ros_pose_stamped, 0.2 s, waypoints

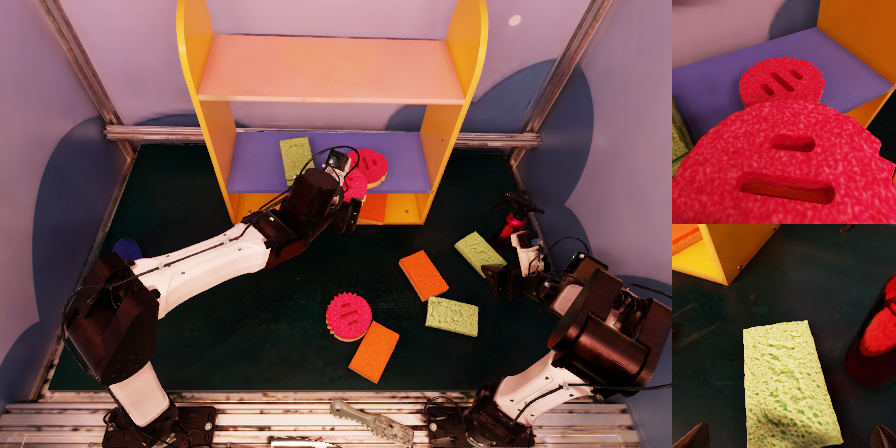R 338 -421 59, 78 32 -53, 37 -93 0, 94. L 405 -31 224, 79 -40 -47, -46 -89 -1, 85. Camera -104 -4 857, 57 -2 -82, 0 -100 3
right_pose: {position: {x: 0.3383, y: -0.4207, z: 0.0589}, orientation: {x: -0.860, y: -0.166, z: -0.474, w: 0.093}}
right_gripper: {position: 0.0937}
left_pose: {position: {x: 0.4055, y: -0.0312, z: 0.2242}, orientation: {x: 0.831, y: -0.205, z: 0.503, w: 0.118}}
left_gripper: {position: 0.0849}

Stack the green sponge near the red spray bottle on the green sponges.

right_pose: {position: {x: 0.3387, y: -0.4203, z: 0.0593}, orientation: {x: -0.858, y: -0.170, z: -0.475, w: 0.094}}
right_gripper: {position: 0.0942}
left_pose: {position: {x: 0.4146, y: -0.0370, z: 0.2229}, orientation: {x: 0.830, y: -0.203, z: 0.505, w: 0.126}}
left_gripper: {position: 0.0698}
